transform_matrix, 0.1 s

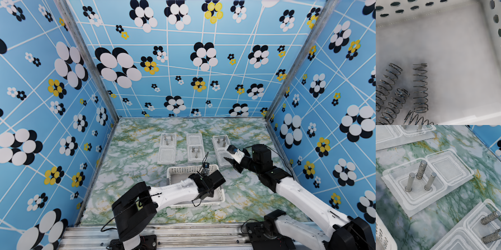R 309 -166 186, 69 52 -50, 70 -64 31, 34. L 205 -33 75, 38 -18 -91, -29 -95 6, 29. Camera -74 84 878, 66 -7 -75, -10 -99 1
right matrix: 0.157 0.703 0.694 0.309 0.565 -0.640 0.520 -0.166 0.810 0.310 -0.497 0.186; gripper: 0.034
left matrix: 0.876 -0.294 0.382 0.205 -0.243 -0.954 -0.175 -0.033 0.416 0.060 -0.907 0.075; gripper: 0.029

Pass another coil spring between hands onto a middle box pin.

right matrix: 0.132 0.730 0.671 0.299 0.571 -0.609 0.550 -0.164 0.810 0.310 -0.498 0.181; gripper: 0.035
left matrix: 0.879 -0.275 0.388 0.202 -0.250 -0.961 -0.115 -0.022 0.405 0.004 -0.914 0.068
